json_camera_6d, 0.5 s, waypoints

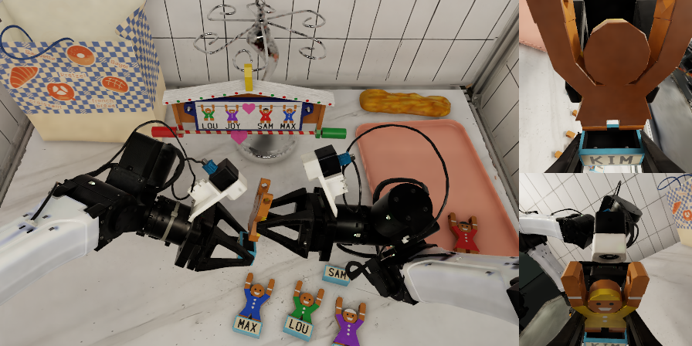R 8 65 541, -99 -7 -8, -4 -44 90, 39. L -24 111 562, 90 38 22, 4 42 -90, 47. Camera 714, 1 -56 -83
{"right": {"position": [0.008, 0.065, 0.541], "rotation": [0.103, -0.896, -0.431, -0.043, -0.437, 0.898], "gripper": 0.039}, "left": {"position": [-0.024, 0.111, 0.562], "rotation": [0.440, -0.821, -0.363, 0.045, 0.424, -0.905], "gripper": 0.047}}

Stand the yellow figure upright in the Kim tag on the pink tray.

{"right": {"position": [0.008, 0.066, 0.541], "rotation": [0.101, -0.898, -0.428, -0.043, -0.434, 0.900], "gripper": 0.000}, "left": {"position": [-0.016, 0.097, 0.554], "rotation": [0.429, -0.823, -0.373, 0.060, 0.438, -0.897], "gripper": 0.002}}
